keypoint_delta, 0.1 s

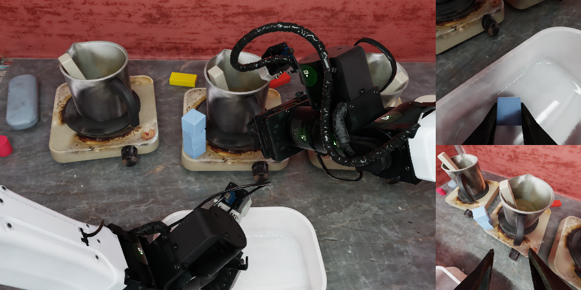R 85 437 443, -42 59 69, 85 0 52, 48. L 25 568 292, 41 70 58, 82 -1 -58, 29. Camera 599, 2 74 67, 100 -2 0

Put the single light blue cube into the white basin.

R500500500496500498504500502 L500500500490500507509500493
